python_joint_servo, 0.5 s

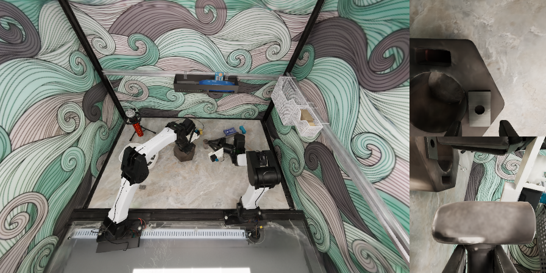R joints -3 97 36 42 -57 -103, 383 -179 156, 55 82 -19, 15 12 98, 20. L joints -42 135 126 -67 2 9, 385 -40 108, 16 -19 -97, -77 -63 0, 34. Camera -146 -61 882, 62 -10 -77, -12 -99 3
right.servo_j([-0.053, 1.697, 0.629, 0.727, -0.996, -1.801])
right.gripper.move(0.020)
left.servo_j([-0.730, 2.355, 2.194, -1.163, 0.036, 0.155])
left.gripper.move(0.034)

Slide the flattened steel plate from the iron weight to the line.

right.gripper.move(0.000)
left.servo_j([-0.728, 2.384, 2.152, -1.100, 0.035, 0.144])
left.gripper.move(0.033)
